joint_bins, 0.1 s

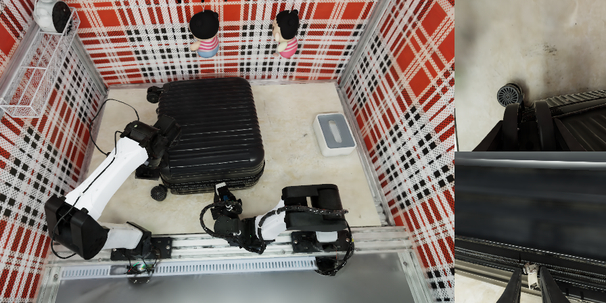R joints 89 107 33 51 70 20, 169 36 105, 95 28 -15, 29 -96 2, 22. L joints -28 76 70 -85 -23 -118, 212 265 187, 17 35 -92, 99 -3 17, 46. Camera -166 17 930, 50 -1 -86, -4 -100 -1

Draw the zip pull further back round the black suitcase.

127 128 126 131 126 126 65 128 128 128 128 128 128 2
